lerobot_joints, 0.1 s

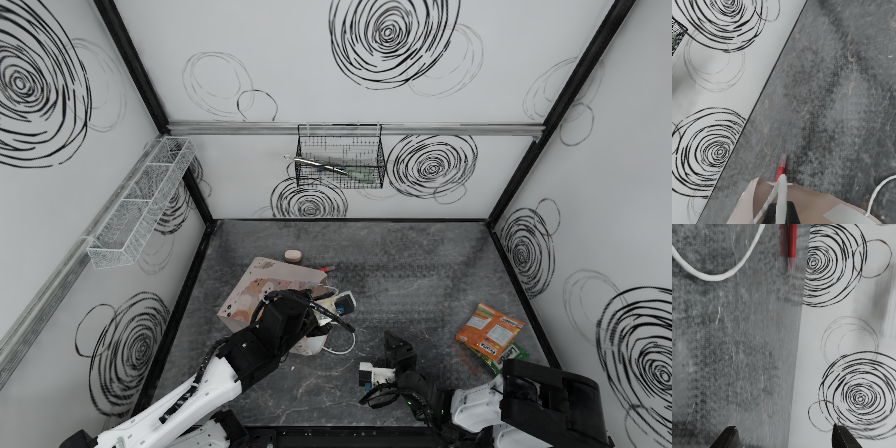R joints 67 90 9 56 47 -72, 227 -83 87, 91 30 -27, 26 10 96, 50. L joints -46 58 45 -12 -9 40, 269 78 259, 75 -52 -42, -65 -42 -63, 3. Camera -75 64 892, 67 0 -74, 0 -100 1
{"right_j1.pos": 66.8, "right_j2.pos": 89.9, "right_j3.pos": 9.5, "right_j4.pos": 56.4, "right_j5.pos": 46.5, "right_j6.pos": -72.1, "right_grip.pos": 53, "left_j1.pos": -45.6, "left_j2.pos": 58.1, "left_j3.pos": 45.0, "left_j4.pos": -11.8, "left_j5.pos": -9.0, "left_j6.pos": 40.3, "left_grip.pos": 3}

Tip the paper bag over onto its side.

{"right_j1.pos": 66.8, "right_j2.pos": 89.9, "right_j3.pos": 9.5, "right_j4.pos": 56.4, "right_j5.pos": 46.5, "right_j6.pos": -72.1, "right_grip.pos": 53, "left_j1.pos": -47.1, "left_j2.pos": 59.1, "left_j3.pos": 42.6, "left_j4.pos": -9.8, "left_j5.pos": -13.2, "left_j6.pos": 40.6, "left_grip.pos": 0}
